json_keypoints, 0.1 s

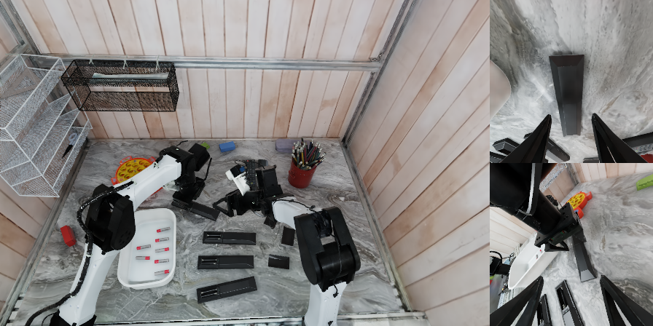R 391 -40 105, 21 87 -44, 72 -44 -54, 81. L 423 72 42, 3 -3 -100, 93 -37 4, 58. Camera -86 -97 879, 64 -1 -77, 2 -100 3
{"right": {"points": [366.1, -144.5, 157.4, 354.4, -17.3, 131.8, 427.4, -61.7, 77.7]}, "left": {"points": [419.3, 75.1, 161.5, 459.8, 57.3, 43.3, 387.1, 86.5, 40.0]}}

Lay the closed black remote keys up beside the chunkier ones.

{"right": {"points": [363.3, -146.5, 169.6, 372.9, -16.5, 164.3, 398.1, -62.2, 76.3]}, "left": {"points": [419.9, 71.9, 136.8, 456.5, 57.4, 16.6, 382.2, 86.6, 17.0]}}
